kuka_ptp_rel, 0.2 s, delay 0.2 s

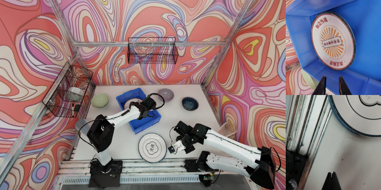R joints 50 60 42 -68 -7 -63, 87 -168 99, -4 15 -99, 92 38 2, 0. L joints -44 101 76 -44 -35 34, 351 101 136, 60 21 -77, -73 -26 -63, 21. Camera -128 66 890, 64 0 -77, -1 -100 -1

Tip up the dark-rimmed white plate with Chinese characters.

R: PTP_REL {A1 -0.01, A2 7.43, A3 3.83, A4 2.86, A5 0.09, A6 -0.78}
L: PTP_REL {A1 -0.02, A2 -7.84, A3 -7.04, A4 1.53, A5 5.75, A6 2.39}
